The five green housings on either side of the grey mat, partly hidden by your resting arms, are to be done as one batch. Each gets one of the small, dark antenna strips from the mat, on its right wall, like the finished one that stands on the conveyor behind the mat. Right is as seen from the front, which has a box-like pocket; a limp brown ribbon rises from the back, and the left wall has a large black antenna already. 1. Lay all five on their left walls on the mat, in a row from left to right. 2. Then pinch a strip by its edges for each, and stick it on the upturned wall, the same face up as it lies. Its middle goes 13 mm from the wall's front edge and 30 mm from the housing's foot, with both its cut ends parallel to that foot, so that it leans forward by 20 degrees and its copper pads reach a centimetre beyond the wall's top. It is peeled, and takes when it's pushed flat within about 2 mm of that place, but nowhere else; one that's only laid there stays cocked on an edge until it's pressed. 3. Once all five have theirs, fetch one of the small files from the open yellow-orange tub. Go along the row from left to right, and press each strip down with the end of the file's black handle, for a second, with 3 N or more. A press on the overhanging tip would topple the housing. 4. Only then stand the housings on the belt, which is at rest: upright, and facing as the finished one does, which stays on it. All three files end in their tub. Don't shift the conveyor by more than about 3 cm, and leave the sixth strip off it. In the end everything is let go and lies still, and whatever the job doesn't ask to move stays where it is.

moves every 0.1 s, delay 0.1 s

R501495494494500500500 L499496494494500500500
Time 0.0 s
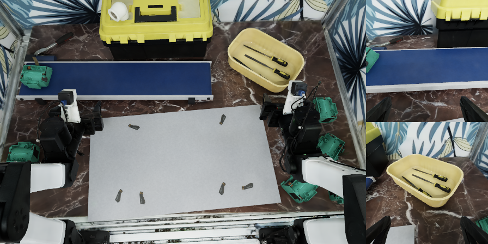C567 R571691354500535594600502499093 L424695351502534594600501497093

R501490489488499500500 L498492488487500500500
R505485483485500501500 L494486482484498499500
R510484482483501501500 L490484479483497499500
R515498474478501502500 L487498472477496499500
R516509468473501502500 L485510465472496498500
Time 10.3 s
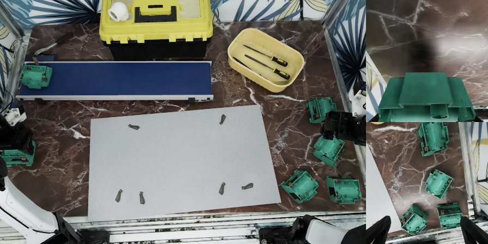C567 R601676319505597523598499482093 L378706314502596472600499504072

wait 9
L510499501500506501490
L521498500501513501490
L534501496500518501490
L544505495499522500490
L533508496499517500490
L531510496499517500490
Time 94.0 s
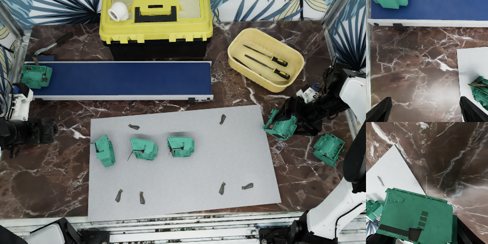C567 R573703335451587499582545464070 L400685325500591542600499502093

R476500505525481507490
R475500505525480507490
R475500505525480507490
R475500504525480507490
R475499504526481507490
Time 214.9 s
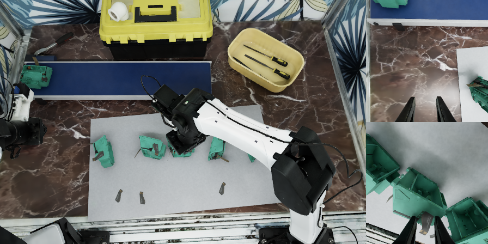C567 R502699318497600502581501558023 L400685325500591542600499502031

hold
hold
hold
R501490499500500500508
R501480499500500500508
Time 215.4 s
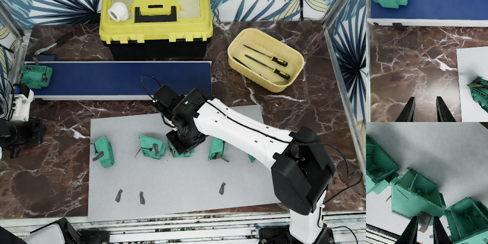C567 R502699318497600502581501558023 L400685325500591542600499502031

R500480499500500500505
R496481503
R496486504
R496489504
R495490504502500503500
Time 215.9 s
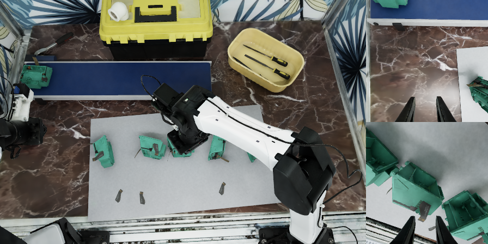C567 R504696317500600499581500558029 L400685325500591542600499502031

R494490505503500503500
R494491505503500503500
R496493503502500502500
R498495502
R499496501
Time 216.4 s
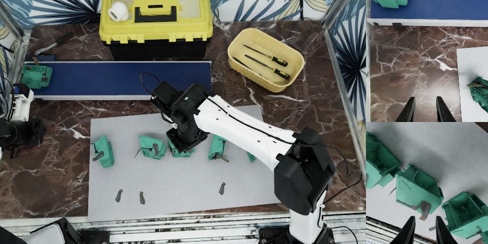C567 R502694318499600501581501558029 L400685325500591542600499502031

R500497501
R500497501
R500498501
R499498500
R499498500
R500498500
R500498501
R500498501
R500498500
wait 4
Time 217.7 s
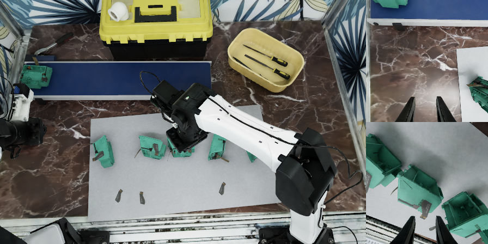C567 R502693318498600501581501558029 L400685325500591542600499502031

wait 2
R502501497500492500500
R504500495500484500500
R508500491500476500500
R510501488500472499500
R512503486500470499500
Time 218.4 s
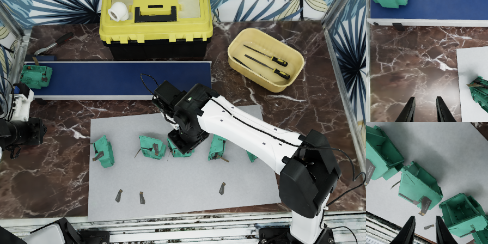C567 R504692316497600502571501571029 L400685325500591542600499502031

R511504486500469499500
R511504486500469499500
R510504486500469499500
R510504486500469499500
R510504485500468499500
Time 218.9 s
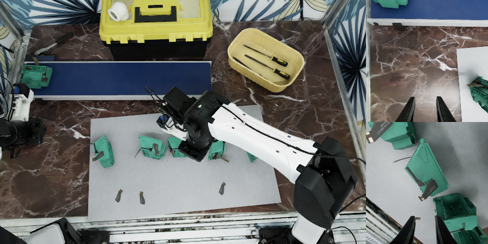C567 R509692312497600501546500589029 L400685325500591542600499502031

R510504485500469499500
R510504485500469499500
R510505485499469498500
R510505485499469498500
R510505485499470498500
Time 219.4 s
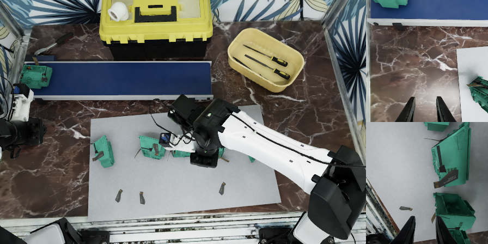C567 R513692308497600501512499599029 L400685325500591542600499502031

R511505484499470498500
R510505485499470498500
R510505485499469498500
R510506485499469498500
R511507484499470498500
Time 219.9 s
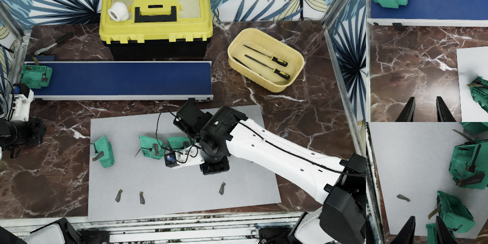C567 R517692304498600501474499597029 L400685325500591542600499502031

R511507485500470499500
R511508485500470499500
R510511486500470498500
R509513486499470498500
R509517486499470498500
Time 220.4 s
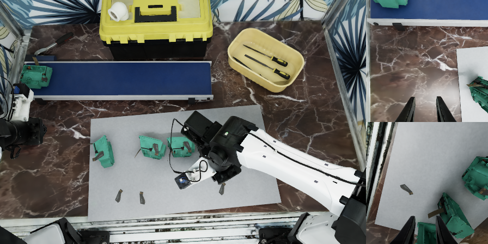C567 R521693300497600502446497584029 L400685325500591542600499502031

R510519486500470498500
R510522485500470499500
R509524485500471499500
R509527486499473498500
R508528488499476498500
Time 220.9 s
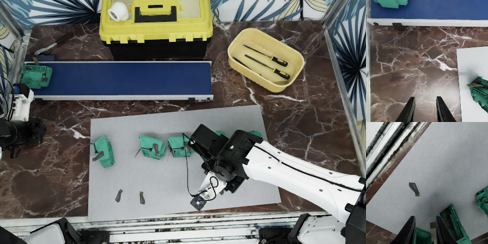C567 R525699295498600501422497562029 L400685325500591542600499502031

R507524490499481498500
R505522492499485499500
R504518493499489499500
R504517493499492499500
R505516493498493498500
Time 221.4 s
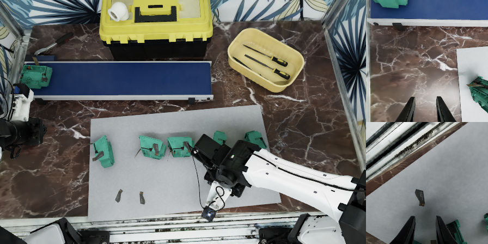C567 R527706293498600501411498546029 L400685325500591542600499502031

R505515493498494498500
R505515493498495497500
R506516492497495497500
R507516491497496496500
R507514491497496496500
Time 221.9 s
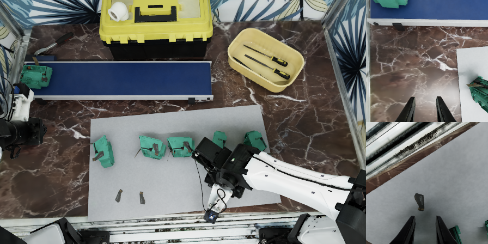C567 R527709293497600502409496542029 L400685325500591542600499502031

R507512492497497496500
R506511492497498496500
R507511492496498496500
R507510492496498496500
R508510492496498495500
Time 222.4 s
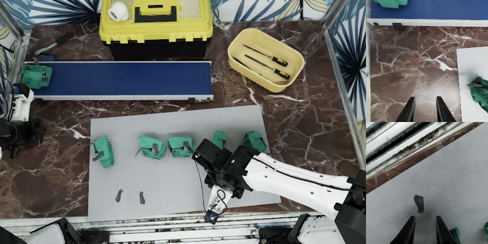C567 R527710292497600503409496540029 L400685325500591542600499502031

R507509493496499496500
R504506494497499497500
R503503496
R501500497
R501500498
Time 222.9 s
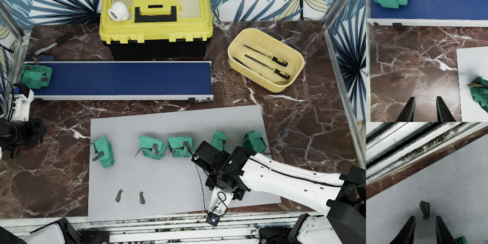C567 R528712291500600500408500539029 L400685325500591542600499502031

R501500498
hold
hold
R499502500
R497505501500500501500
R497508501
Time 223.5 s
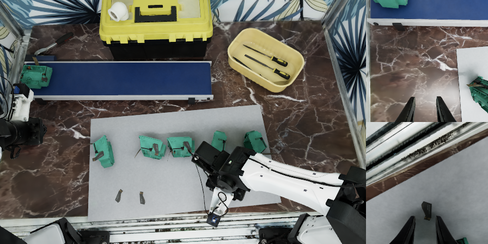C567 R529713291502600499408502539029 L400685325500591542600499502031

R497509501
R496507501
R495506502
R495506503501500503500
R496507502
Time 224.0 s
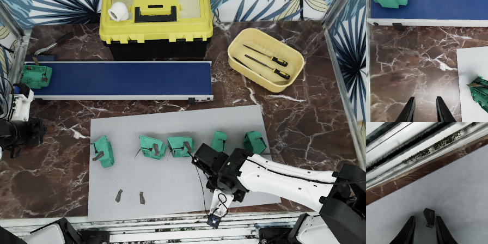C567 R530715290502600499408502539029 L400685325500591542600499502031

R497507502
R496505503
R496504503
R496504503
R496504503
R496504503
R496504503
R496504503
R496504503
R496504503501501502482
R496504503501501502482
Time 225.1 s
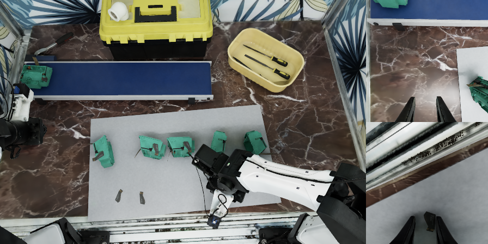C567 R529717290501600499408501539022 L400685325500591542600499502031

R498504502501500501489
R502503500
R502503500
R502503500
R498498503501501501500
R495493505502500502500
R494488506503501503500
R492484507503501503500
R492484507503501503500
R493484507503500503500
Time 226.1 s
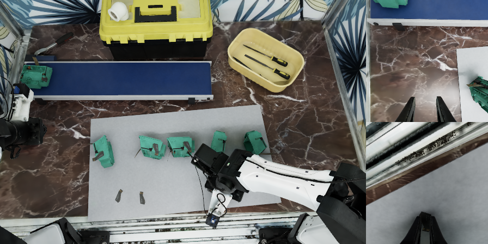C567 R528716291500600499408500539013 L400685325500591542600499502031

R494487506503500503500
R495488505503501503500
R494489506503501503500
R494489506503500503500
R495490505503500503500
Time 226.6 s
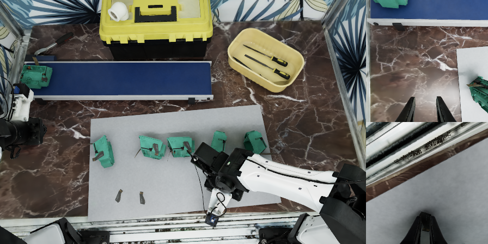C567 R527715291499600500408499539013 L400685325500591542600499502031

R497494504
R499497502
hold
hold
hold
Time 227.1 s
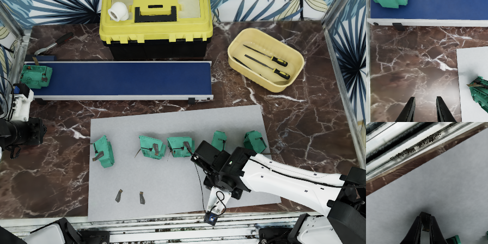C567 R526712292496600502408496539013 L400685325500591542600499502031

hold
R505481504498508497500
R510461507496515495500
R507449515497521497500
R508449519498525498500
R510463518497526497500
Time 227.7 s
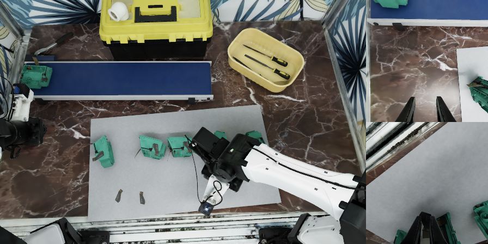C567 R524700297496600503413495549013 L400685325500591542600499502031

R511474518496527497500
R510487518496527497500
R509497519495527496500
R508503519495527496500
R506504521496527497500
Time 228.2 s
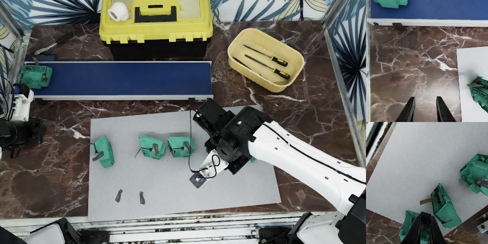C567 R526690307497600503436496576013 L400685325500591542600499502031

R505504522497527498500
R504503523497527499500
R504504524498527499500
R504505524498527499500
R502506522498524499500
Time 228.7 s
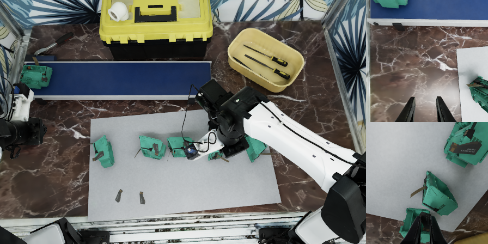C567 R527690316499600502460498592013 L400685325500591542600499502031

R502506519498520499500
R501506516498517499500
R501505511498512499500
R502508508498509499500
R502511505498508499500
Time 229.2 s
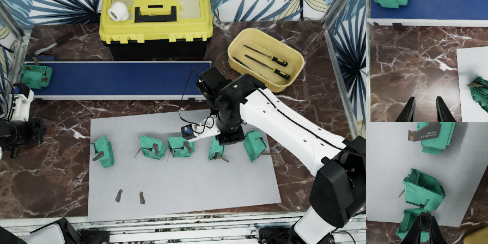C567 R527690323500600502480498598013 L400685325500591542600499502031

R503513505498507499500
R502514505498507499500
R502515506499506500500
R501514506499505500500
R500512504499504500500
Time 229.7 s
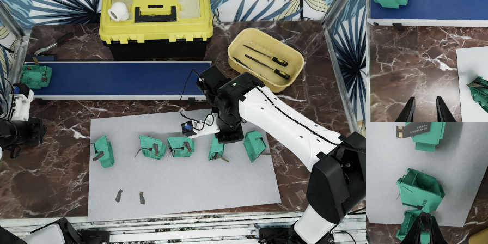C567 R528692324500600501486499599013 L400685325500591542600499502031

R500512502499503500500
R500511501
R501510501
R501510501
R501509501
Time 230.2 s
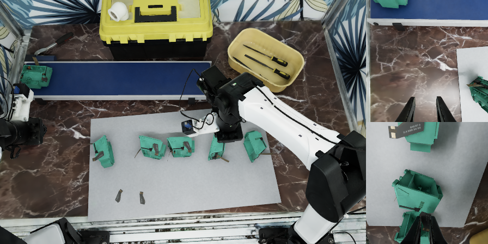C567 R528693325500600501488499599013 L400685325500591542600499502031

R500506501
R500503500
hold
hold
hold
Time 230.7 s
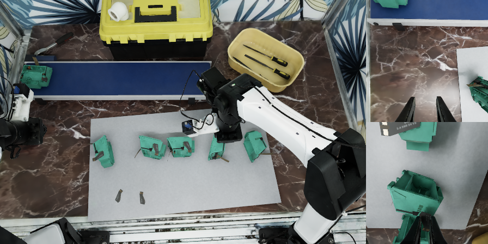C567 R528695325501600500489500599013 L400685325500591542600499502031

R500501499
R502503498
R501503498
R500501499
R499498501
R498497501
R499497501
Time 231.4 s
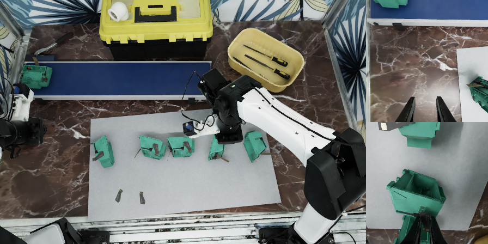C567 R529697324501600500489501599013 L400685325500591542600499502031

R499497501
R499497501
R499498501
R499498501
R499498501
R499498501
R499498501
R499498501
R499498501
R499498501
R499498501
R499498501
R499498501
R499498501
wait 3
R501501500
R501502501
R501503501
R501505501
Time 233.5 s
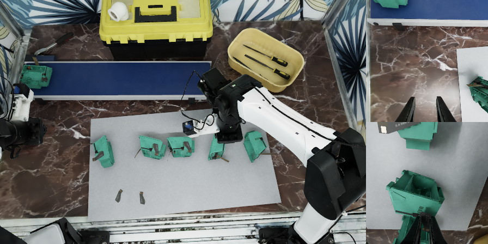C567 R528696325500600500489500599013 L400685325500591542600499502031

R501507500
R502509499
R503511497498500498500
R505513494496500498500
R505512494496500497500
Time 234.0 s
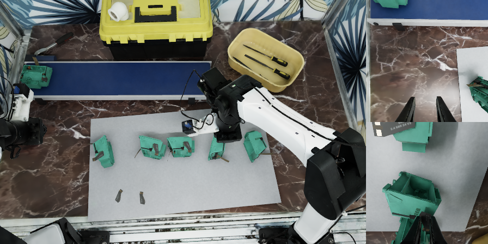C567 R528696326499600502489498599013 L400685325500591542600499502031

R505512494496500497500
R505511495497500497500
R505511495497501498500
R505511495497500498500
R504510496497500498500
R503509496497500498500
R503508495497500498500
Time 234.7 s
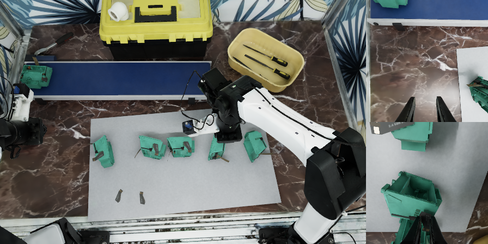C567 R528697326499600502489498599013 L400685325500591542600499502031

R504508494497500498500
R504508494497500497500
R503503495497500498500
R503498495498500499500
R503492496
R503487496500500500500
R503487496
R502488497
R502488497
R502488497
R502488497
R502488497
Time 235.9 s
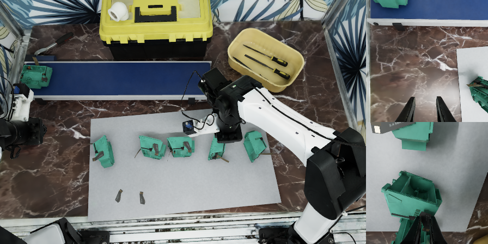C567 R528697326499600501489499599013 L400685325500591542600499502031

R501489498
R499491502
R497494504
R497497504
R498499503
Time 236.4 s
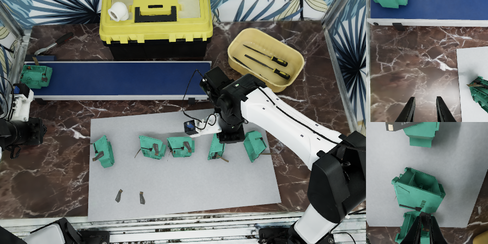C567 R529694324500600501489499599013 L400685325500591542600499502031

R498500502
R498500502
R499501502
R499500502
R499501502
R499500501
hold
R499504500
R499506501500501500500
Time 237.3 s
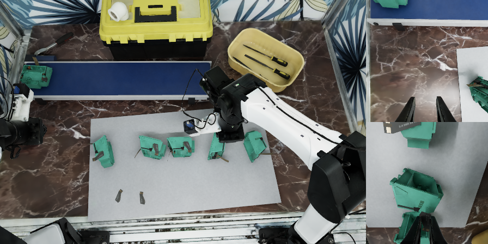C567 R529694325499600502489498599013 L400685325500591542600499502031

R499508500
R500508499
R501508498
R503508496497501498500
R503508496497501498500
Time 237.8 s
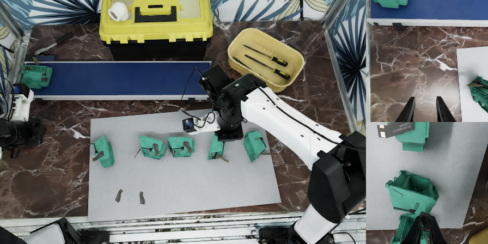C567 R528694326498600504489496599013 L400685325500591542600499502031

R503508495497501498500
R503508495497501498500
R503508495497501498500
R502507496497501498500
R502506497
R501504498
R501502498
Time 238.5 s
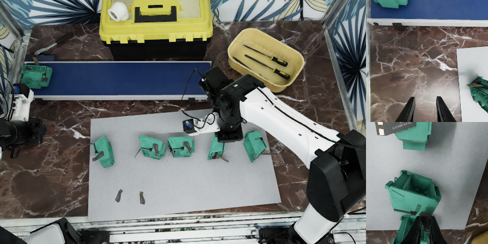C567 R528695326499600502490498599013 L400685325500591542600499502031

hold
hold
hold
hold
hold
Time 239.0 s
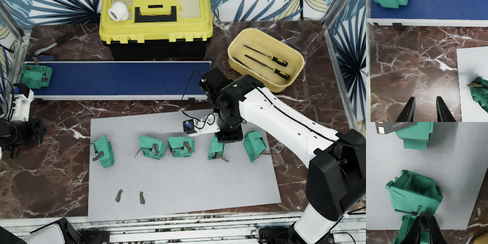C567 R528696325499600501491499600013 L400685325500591542600499502031

R500501500
R500503499
R500505499
R500506500
R499506502
R499506503
R499507502
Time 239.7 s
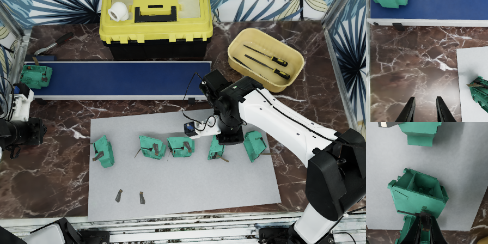C567 R529697324501600499490501600013 L400685325500591542600499502031

R499509501501500500500
R499509501
R499509501
R500509502
R500509502
R500509502
R500509501
R500509501
R500509501
R499500503502500501500
R498491504504500502500
R497489504502500501500
R496487505500500500500
R496487505
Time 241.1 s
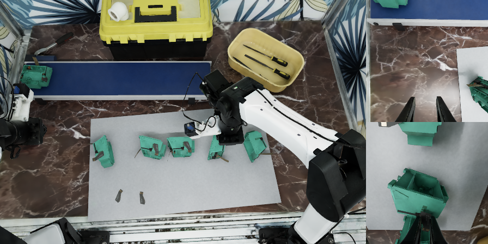C567 R529697324501600500491500600013 L400685325499591542600499502031

R497490505
R499495501
R499496501
R498496502
R498496503
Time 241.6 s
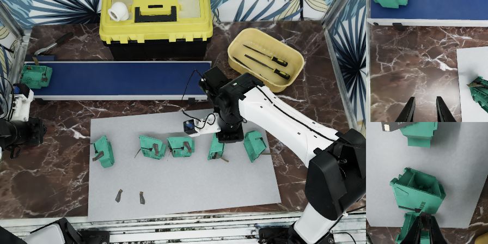C567 R529695324501600499491501600013 L400685325499591542600499502031

R498496503
R498497503
R499498502
hold
hold
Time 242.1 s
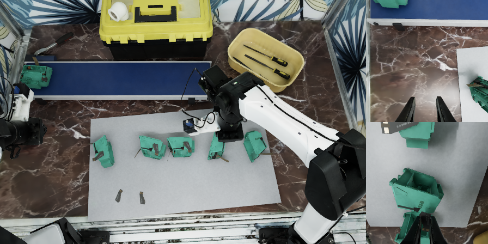C567 R528694325500600500491500600013 L400685325499591542600499502031

R499502500
R499505500
R499506500
R499505500
R499505500
R499505500
R499505500
R499505500
R500504499
R500504499
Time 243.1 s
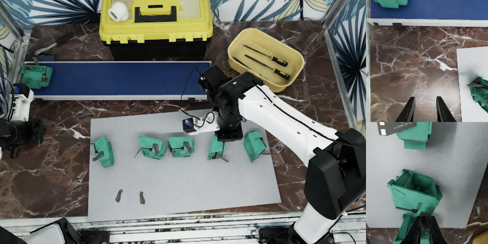C567 R528695326500600500491500600013 L400685325499591542600499502031

R501503498
hold
hold
hold
R500502499500499500500
